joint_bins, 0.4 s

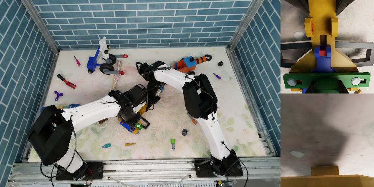R joints 36 137 110 -71 -29 74, 297 13 23, -38 32 -87, -65 -76 0, 34. L joints -47 93 61 -47 -1 -7, 216 76 60, 13 -11 -99, -64 -76 0, 31. Camera -100 31 833, 51 0 -86, -2 -100 -1

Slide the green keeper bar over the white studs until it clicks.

129 129 128 126 128 125 55 135 128 128 126 127 131 44
